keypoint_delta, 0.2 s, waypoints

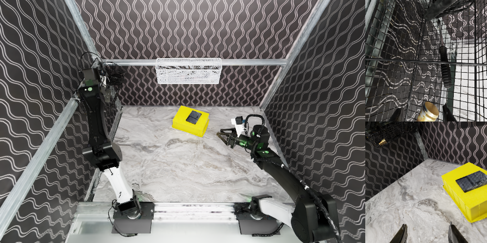R 195 646 442, -81 20 56, 59 35 73, 44. L -442 540 616, -44 62 64, 88 44 18, 40. Camera 902, 0 78 62, 100 0 0

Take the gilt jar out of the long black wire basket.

R499500500499498498505502504 L492521513485524466485504481
